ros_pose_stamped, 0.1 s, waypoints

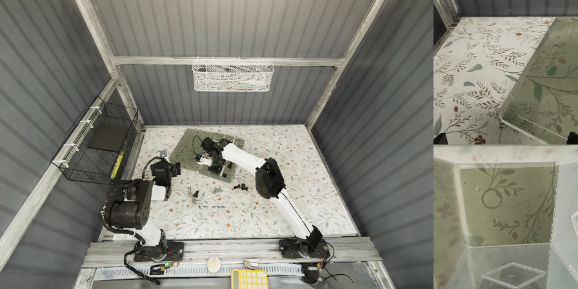R 376 68 30, 10 11 -99, 93 -37 5, 23. L 399 326 81, 89 19 -42, 16 -98 -9, 94. Camera -129 71 877, 63 -1 -77, -2 -100 0
right_pose: {position: {x: 0.3760, y: 0.0677, z: 0.0304}, orientation: {x: -0.825, y: -0.561, z: -0.072, w: 0.016}}
right_gripper: {position: 0.0230}
left_pose: {position: {x: 0.3988, y: 0.3265, z: 0.0807}, orientation: {x: -0.840, y: -0.045, z: -0.534, w: 0.082}}
left_gripper: {position: 0.0940}

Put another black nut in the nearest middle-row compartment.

right_pose: {position: {x: 0.3800, y: 0.0735, z: 0.0432}, orientation: {x: -0.821, y: -0.561, z: -0.099, w: 0.018}}
right_gripper: {position: 0.0000}
left_pose: {position: {x: 0.3989, y: 0.3268, z: 0.0811}, orientation: {x: -0.840, y: -0.046, z: -0.535, w: 0.082}}
